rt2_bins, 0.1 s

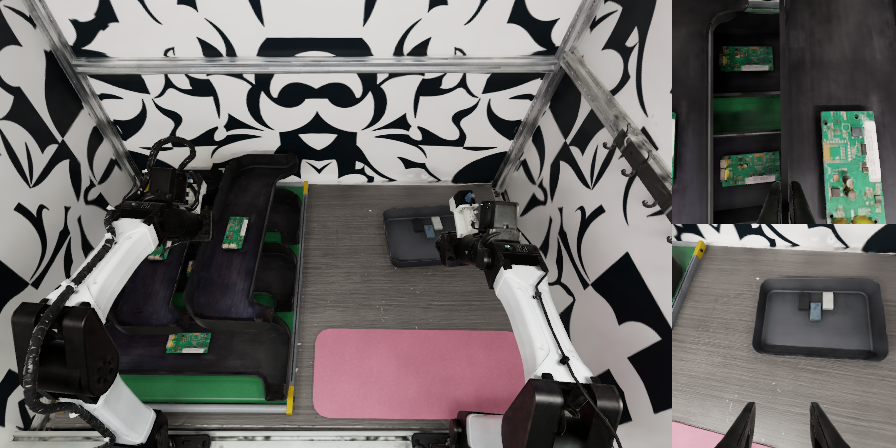R 374 -298 216, 65 17 -74, 16 -98 -9, 37. L 438 250 187, 52 -14 -84, -7 -99 12, 4. Camera -104 -43 911, 61 -1 -79, -1 -100 1

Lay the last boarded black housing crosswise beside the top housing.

0 128 128 128 128 128 128 155 128 129 128 128 128 129 255
